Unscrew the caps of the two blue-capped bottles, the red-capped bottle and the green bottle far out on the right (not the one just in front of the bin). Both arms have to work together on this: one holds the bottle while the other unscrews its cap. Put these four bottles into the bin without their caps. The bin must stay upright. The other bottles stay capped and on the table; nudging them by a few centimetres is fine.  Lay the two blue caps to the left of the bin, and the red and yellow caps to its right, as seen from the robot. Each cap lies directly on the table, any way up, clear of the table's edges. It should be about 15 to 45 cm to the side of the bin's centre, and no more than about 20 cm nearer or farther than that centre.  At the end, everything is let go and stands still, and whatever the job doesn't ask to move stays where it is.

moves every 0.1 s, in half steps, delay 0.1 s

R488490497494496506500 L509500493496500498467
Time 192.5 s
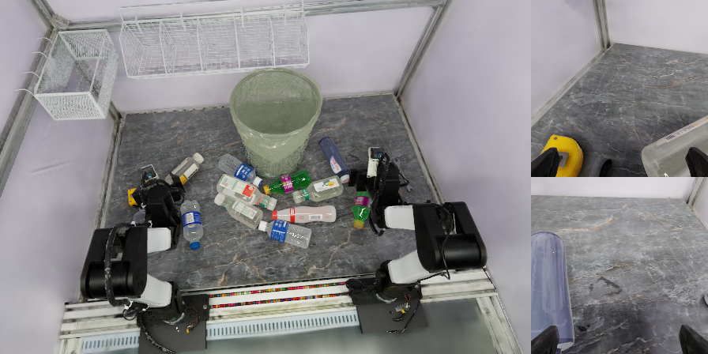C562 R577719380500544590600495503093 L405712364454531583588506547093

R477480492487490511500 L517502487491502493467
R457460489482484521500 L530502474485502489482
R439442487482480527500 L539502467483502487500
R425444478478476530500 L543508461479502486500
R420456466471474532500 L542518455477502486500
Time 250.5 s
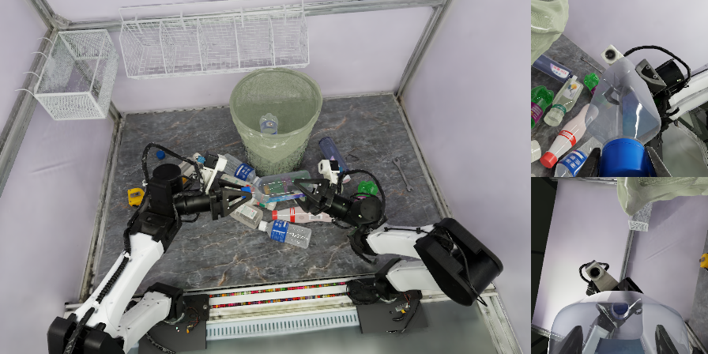C562 R510672338410473534477596517057 L484668330595518525530434432030

R500496498506500498490 L500488498325472454490
L500488496325472454490
L500488494325472452490
R496498496 L501490492325472452490
R496498494 L495488488368480464490
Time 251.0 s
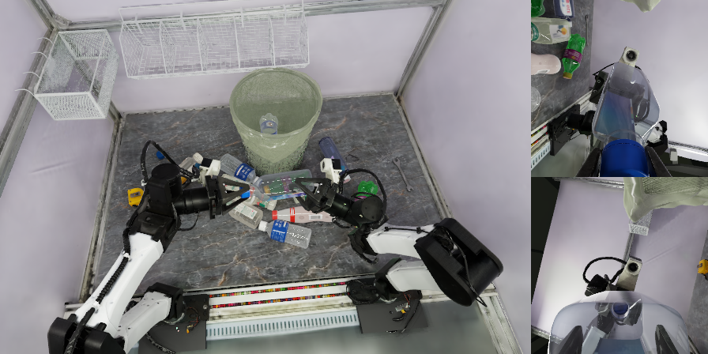C562 R511672339411472535479595521057 L483668331595518526512403523030

R496498494 L487488485414490475490
R496498496 L489488485451496484490
R498498498 L487488485471500490490
L487486485483502493490
L483486485486502495490
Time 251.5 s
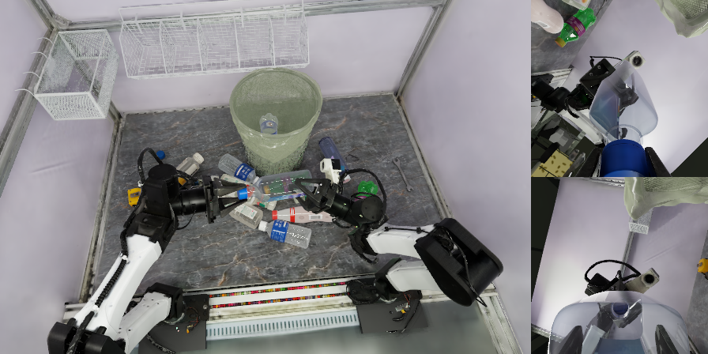C562 R511672338410472535479595521057 L482667330595518525499421561030

L483486487490502495490
L483486489490502497490
R498496498 L487490489492502497490
R498496498 L491492491492502497490
R500496498 L495494492494500498490
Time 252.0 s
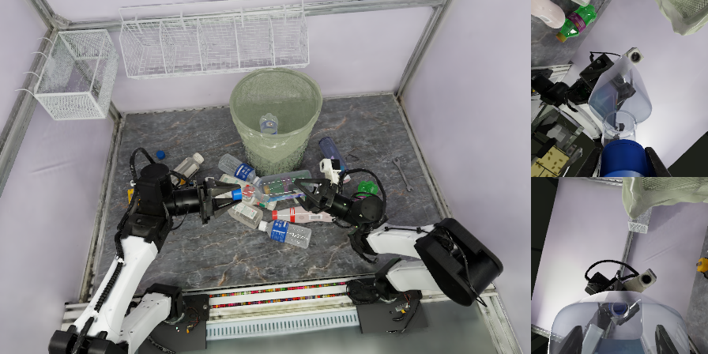C562 R511672338410473534479596521057 L479666329595517524498422563030

L496494494494500498490
L498494494494500498490
L498496496494500498490
L498498496494498498490
L498498498494498500490
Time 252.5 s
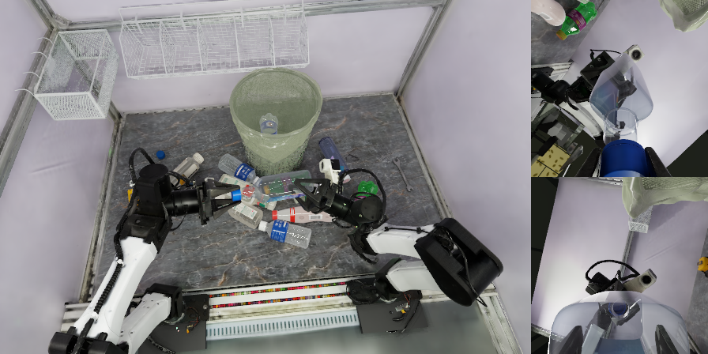C562 R511672338410473534479596520057 L479666328596517524498422563030

L498498498494498500490
L498502500494500500490
hold
hold
hold
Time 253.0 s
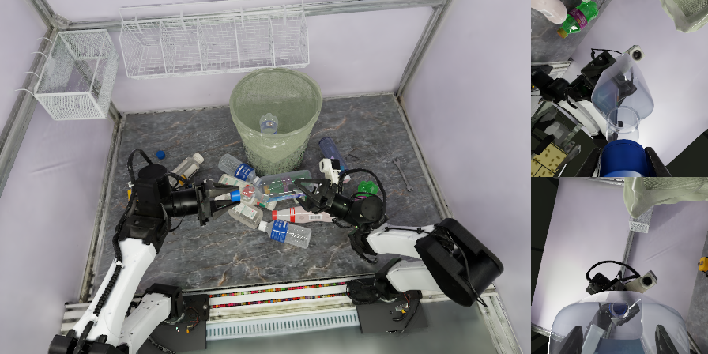C562 R511672338410472534478595520057 L478666328596517524497424565030

hold
hold
hold
hold
hold
